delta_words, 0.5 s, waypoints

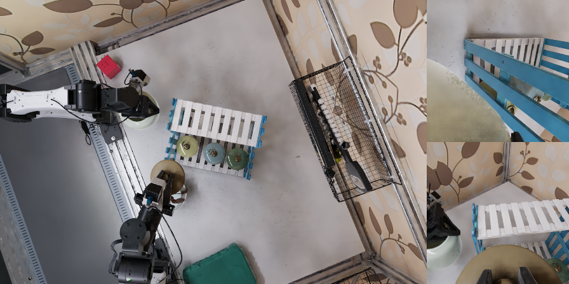R -124 875 -47, 31 38 87, 94 -1 -33, 20. L -194 1074 158, 61 79 -5, 79 -61 -7, 14. Camera 1296, 0 100 5, 100 0 0

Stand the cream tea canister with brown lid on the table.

R right 0 tipaway 0 close 20 L right 11 down 84 tipnear 1 cw 1 tipright 3 close 7
